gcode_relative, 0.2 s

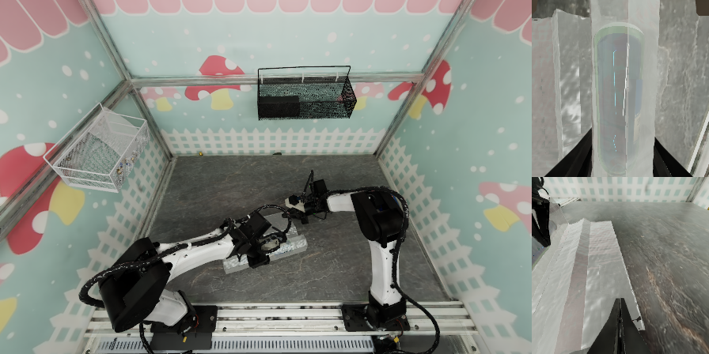R 367 -41 14, -6 90 -43, 100 6 1, 0. L 194 51 38, 9 -37 -92, -96 -27 1, 54. Camera -58 45 796, 63 0 -77, -1 -100 0

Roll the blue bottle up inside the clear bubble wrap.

T1 G91 G1 X-0.1 Y0.2 Z0.6
T2 G91 G1 X2.6 Y0.0 Z0.6 A-2.3 B8.5 C0.0 S41.8
